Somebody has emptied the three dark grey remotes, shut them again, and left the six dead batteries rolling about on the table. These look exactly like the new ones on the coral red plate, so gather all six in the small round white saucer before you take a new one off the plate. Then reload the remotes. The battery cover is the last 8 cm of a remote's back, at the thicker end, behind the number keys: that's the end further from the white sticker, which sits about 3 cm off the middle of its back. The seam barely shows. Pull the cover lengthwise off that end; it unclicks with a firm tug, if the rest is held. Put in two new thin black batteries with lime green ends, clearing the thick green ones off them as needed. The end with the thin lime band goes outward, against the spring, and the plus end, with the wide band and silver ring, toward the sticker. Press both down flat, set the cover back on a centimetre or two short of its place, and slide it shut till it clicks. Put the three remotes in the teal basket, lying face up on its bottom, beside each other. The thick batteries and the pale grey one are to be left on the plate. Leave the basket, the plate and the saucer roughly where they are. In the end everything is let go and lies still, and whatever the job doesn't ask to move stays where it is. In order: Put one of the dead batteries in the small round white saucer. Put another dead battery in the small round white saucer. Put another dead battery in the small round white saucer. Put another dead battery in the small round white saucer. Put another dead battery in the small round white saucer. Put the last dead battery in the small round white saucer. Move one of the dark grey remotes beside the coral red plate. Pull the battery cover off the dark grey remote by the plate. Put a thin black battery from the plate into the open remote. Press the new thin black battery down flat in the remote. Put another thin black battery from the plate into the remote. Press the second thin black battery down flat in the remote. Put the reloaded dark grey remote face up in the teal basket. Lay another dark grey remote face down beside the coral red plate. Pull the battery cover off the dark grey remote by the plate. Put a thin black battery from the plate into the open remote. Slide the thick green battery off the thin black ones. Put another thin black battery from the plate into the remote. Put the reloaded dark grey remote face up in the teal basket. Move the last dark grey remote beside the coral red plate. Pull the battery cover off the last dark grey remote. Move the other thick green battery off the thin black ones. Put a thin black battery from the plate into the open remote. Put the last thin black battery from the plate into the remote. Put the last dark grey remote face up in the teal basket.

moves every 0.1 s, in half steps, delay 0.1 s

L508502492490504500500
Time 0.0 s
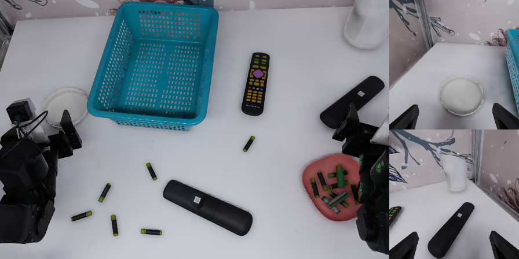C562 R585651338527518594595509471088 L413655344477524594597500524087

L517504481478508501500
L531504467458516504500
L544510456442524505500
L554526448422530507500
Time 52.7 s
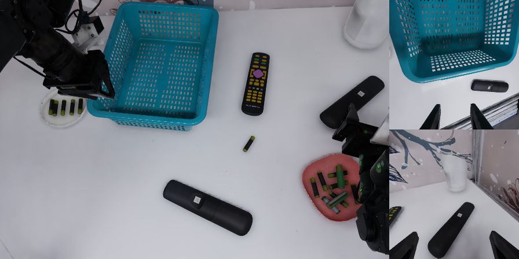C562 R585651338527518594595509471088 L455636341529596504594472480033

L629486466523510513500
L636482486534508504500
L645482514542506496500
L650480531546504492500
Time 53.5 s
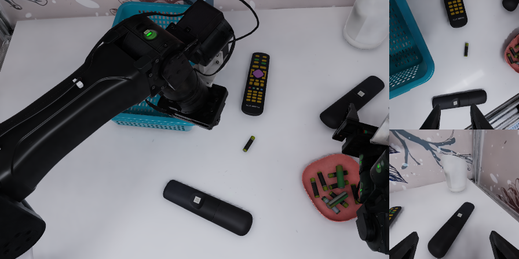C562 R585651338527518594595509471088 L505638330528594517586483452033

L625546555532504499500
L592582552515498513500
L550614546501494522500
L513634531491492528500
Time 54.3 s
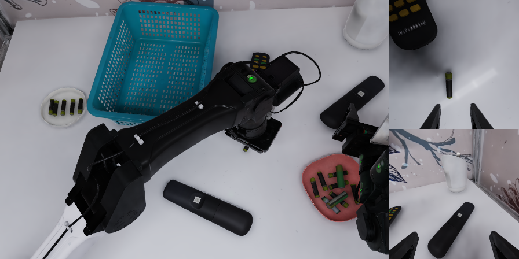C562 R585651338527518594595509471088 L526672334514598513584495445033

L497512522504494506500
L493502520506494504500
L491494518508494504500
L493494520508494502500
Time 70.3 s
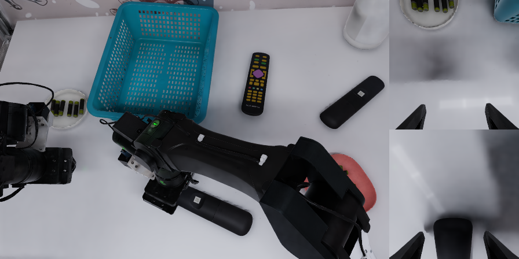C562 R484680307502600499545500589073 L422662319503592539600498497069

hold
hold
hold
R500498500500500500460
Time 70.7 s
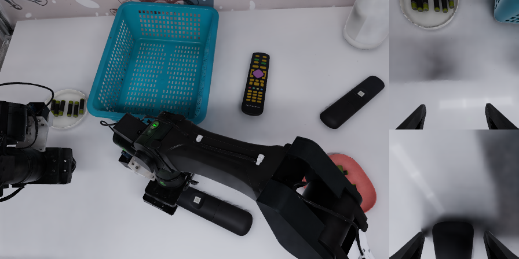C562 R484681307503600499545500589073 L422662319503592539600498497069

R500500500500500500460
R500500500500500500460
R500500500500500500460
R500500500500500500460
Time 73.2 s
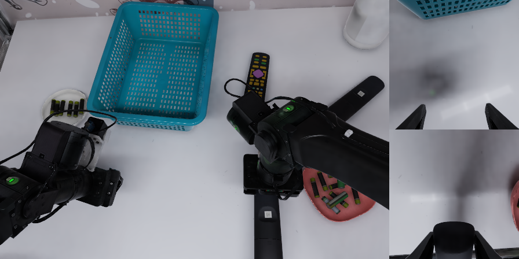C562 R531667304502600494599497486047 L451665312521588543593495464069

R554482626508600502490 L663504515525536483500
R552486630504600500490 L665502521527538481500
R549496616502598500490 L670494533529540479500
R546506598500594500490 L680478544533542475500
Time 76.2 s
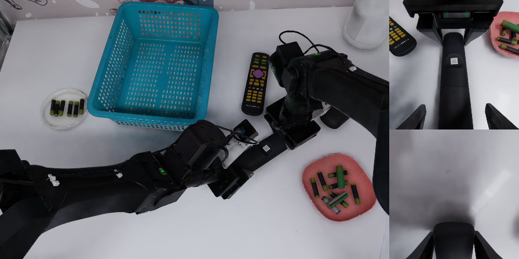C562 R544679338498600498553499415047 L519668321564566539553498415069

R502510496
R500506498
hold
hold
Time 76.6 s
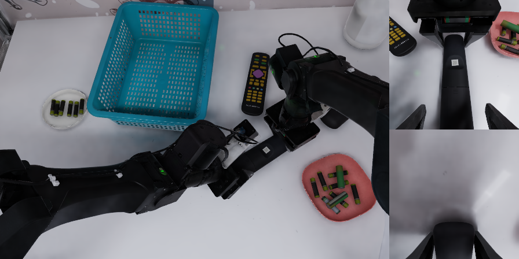C562 R544681337499600497553498415047 L519668321564566539553498415069

L502516500
L504528498
L504532498
L502534498
L502530498
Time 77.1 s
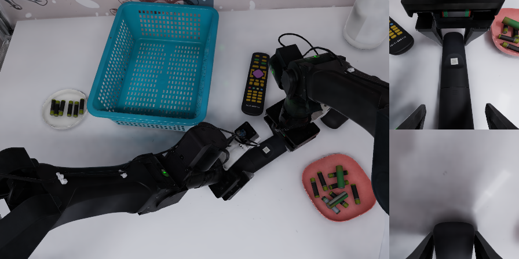C562 R544681337499600497553498415047 L519671321564567538553498415069

L502526500
L502526500
L500526498
L500524498
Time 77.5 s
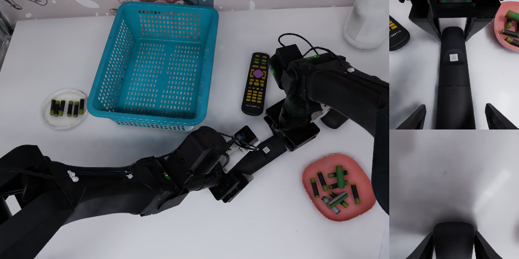C562 R544681337499600497553498415047 L519674321564567538553498415069

L500520498
L500516500
L500512498
L500510498
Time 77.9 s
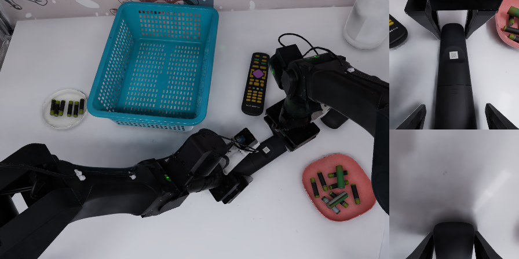C562 R544681337499600497553498415047 L519676321564566538553498415069

L498510498
L498510498
L498510498
L500508498
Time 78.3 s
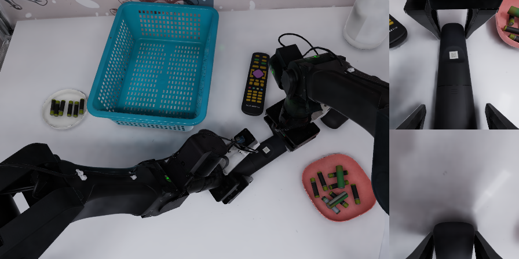C562 R544681337499600497553498415047 L519677321564566538553498415069

L500502498
hold
hold
hold
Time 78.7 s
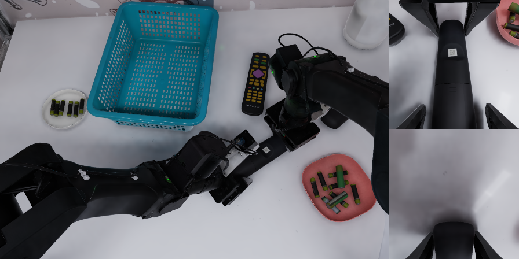C562 R544681337499600497553498415047 L519677320564567538553498415069

L500498502500498500460
L500498500500498500460
L500498500500500500460
L502498500500500500460
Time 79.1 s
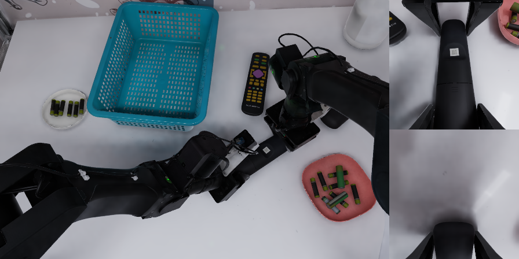C562 R544681337499600497553498415047 L519678321563567539553498415049

L502498500500500500460
L502498500500500500460
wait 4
R506506504504500496490 L496500496
R510514508506500492490 L490500492498500504490
R516516509508500490490 L483500489
R525518511507500488490 L475502483496500506490
R529520515509500486490 L467502477494500506490
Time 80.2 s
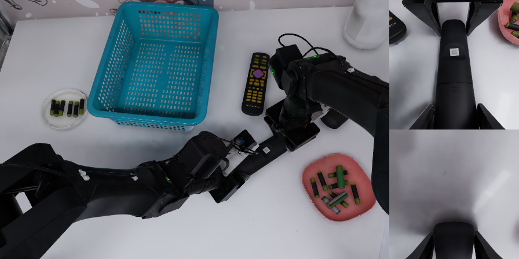C562 R544681337499600497553498415047 L519678321563567539554498416049

R533520517509500484490 L461502474494500508490
R537522520509500482490 L461504476496500508490
R541524522511500479490 L461504476496500506490
R543524524511500479490 L459504476496500506490
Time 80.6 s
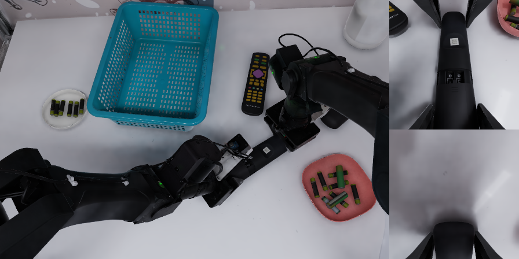C562 R544681337499600497554499416047 L515678318562569539554499416049

R545524526511500481490 L459504476496502506490
R545524524509502482490 L463504478496502506490
R547524524509502482490 L465502480498502504490
R545522522507504484490 L471502483
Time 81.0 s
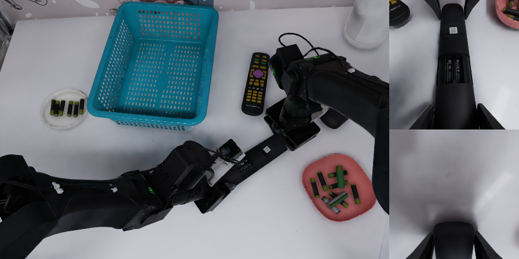C562 R544681338499600498555499416047 L511677315561569538554499416049

R545522522507504484490 L475502487500502502490
R543510520502504494490 L482498491500502498490
R539498518496504502490 L484492493502502496490
R535500514494504502490 L486492495
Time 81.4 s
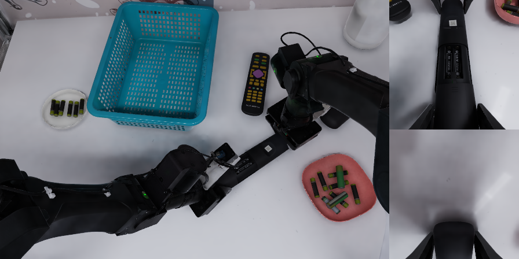C562 R546681339499600499554500416047 L508677313561569538554499416049

R522500509 L490492496
R508500498 L494490500
R502500494496494500490 L496486502
R500500494496494500490 L498488502
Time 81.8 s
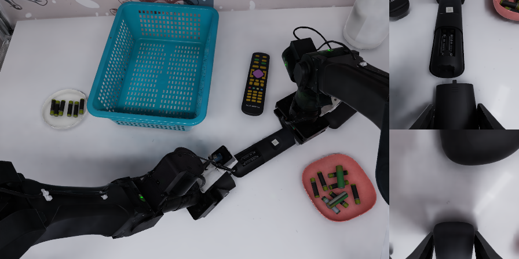C562 R550681342498600499551500414047 L507678312561569538554498416049

R500500494496494500490 L498492504
R500500494 L498496504
R500500494
R500500494
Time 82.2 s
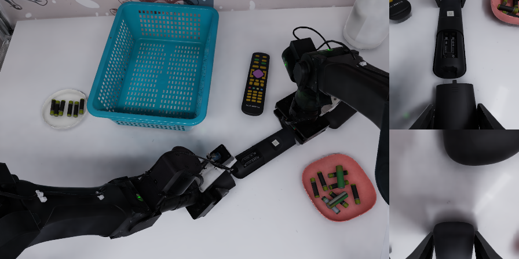C562 R550681341498600498553499415047 L507677312562569538554498416049

R500500496
hold
hold
hold
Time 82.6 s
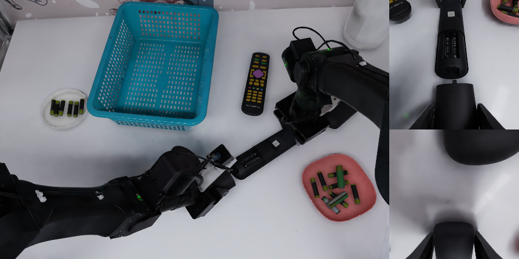C562 R550681341499600498554499416047 L507676312562569538553498415049

hold
R500498498
R500496500
R500496500500502500525
R500496502502502500525
R500496504502502500522
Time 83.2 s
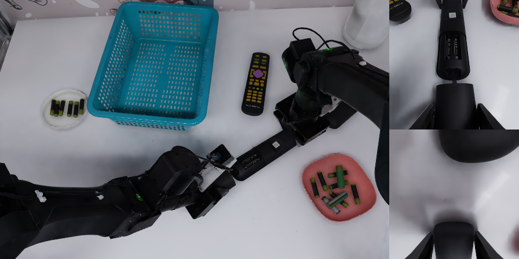C562 R550681340498600496554497416059 L507676312562568538553498415049

R500496508
R500496508
R500496510
R498474510
R500450508
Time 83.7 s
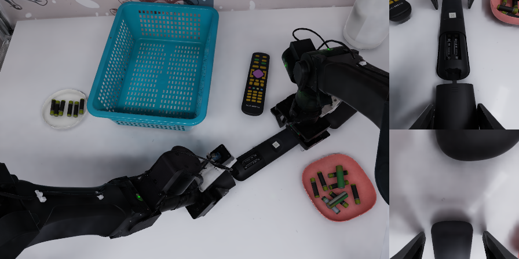C562 R550680340498600496554497416070 L507676312562568538553498415049

R505428482504480500500
R510414454502460500500
R518420409502424500500 L498484498
R523434377502396500500 L494466496
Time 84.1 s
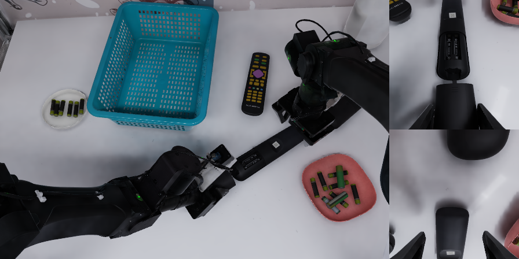C562 R550673338498600497561499421070 L507676312562568538553498415049

R526456359500376498464 L471452481
R524468363502366498464 L451452468
R519478391504374500481 L422472449496500506490
R516484413504386500500 L405494436492500510490
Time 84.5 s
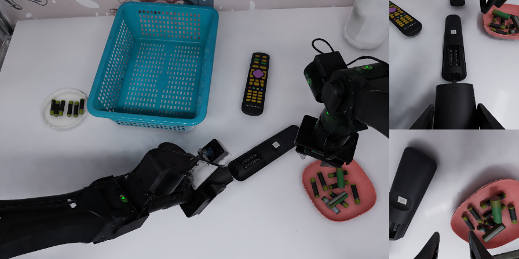C562 R555665316499600495593499464035 L504665311565564541554499416049

R510508448504420500500 L409512436491502512509
R506532466502450500500 L421514443490502510500
R501540484504472500500 L442516459492502510500
R498538498506484500500 L456520466492502510500
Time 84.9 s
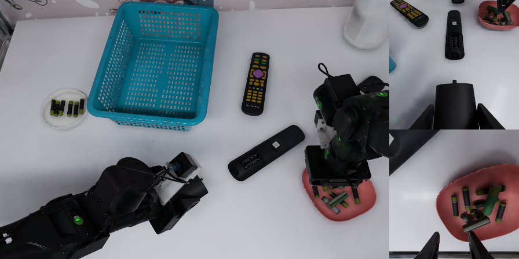C562 R557667305501600493600499500035 L491661303565564541554499416050

R496522508510490502500 L473524477492502510500
R496512510508492500500 L483526485492502510500
R496508506506494500500 L489524488492502508500
R498506504506494500500 L492520490492502506500
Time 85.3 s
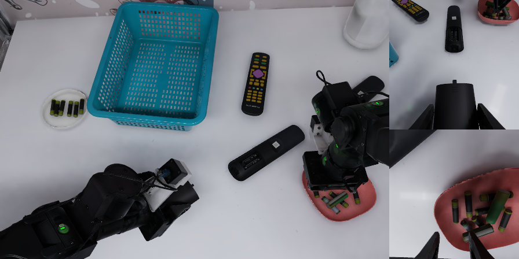C562 R557670306500600495600500504035 L487661300564565541554499416050

R498506502504496500500 L492520490492502506500
R498506500 L494520490494502506500
L496516492494502506500
L496514494496502504500
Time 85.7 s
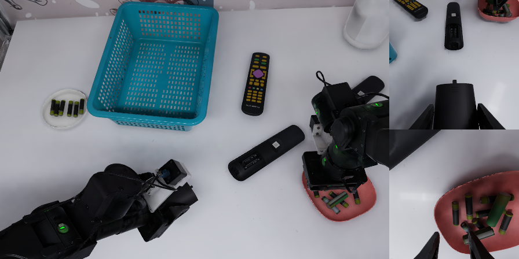C562 R557671306500600496600500504035 L487662300564566540554499416050

L498510496
L500506498
hold
hold
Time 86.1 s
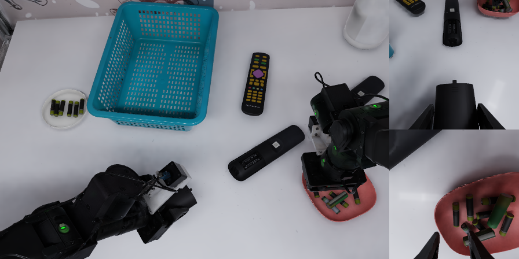C562 R557671306500600497600500505035 L486664299563568538553498415050

hold
hold
hold
hold
hold
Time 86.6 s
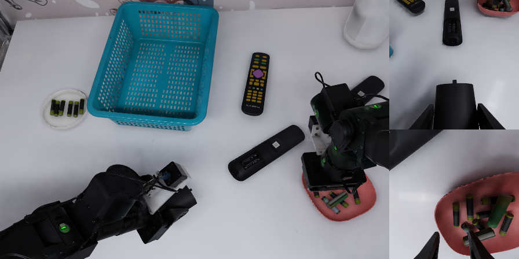C562 R557671306500600497600500505035 L486664299563568538553498415050

hold
hold
R502514506500498500479
R505526512500496500479
